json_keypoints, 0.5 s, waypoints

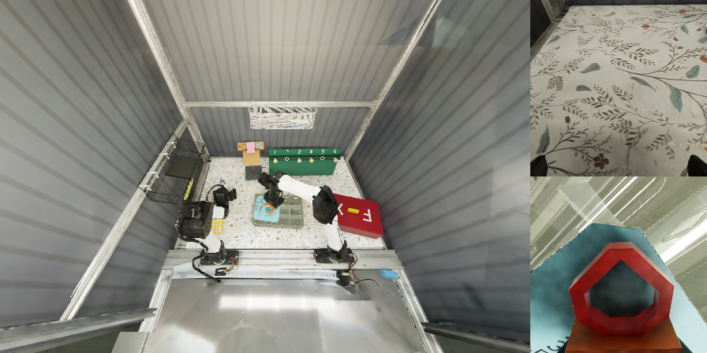R 263 14 86, -7 8 -99, -70 -71 -1, 55. L 394 322 58, 88 18 -45, 16 -98 -9, 94. Camera -147 49 897, 61 1 -79, -1 -100 -2
{"right": {"points": [270.9, 4.6, 205.5, 289.1, 40.4, 86.3, 236.2, -12.9, 85.9]}, "left": {"points": [288.5, 300.4, 111.8, 402.5, 266.0, 52.9, 384.7, 378.1, 63.4]}}

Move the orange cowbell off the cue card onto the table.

{"right": {"points": [282.2, -17.4, 238.1, 286.5, 3.0, 118.7, 261.4, -20.0, 118.7]}, "left": {"points": [288.6, 300.4, 111.9, 402.6, 266.0, 53.0, 384.8, 378.1, 63.5]}}
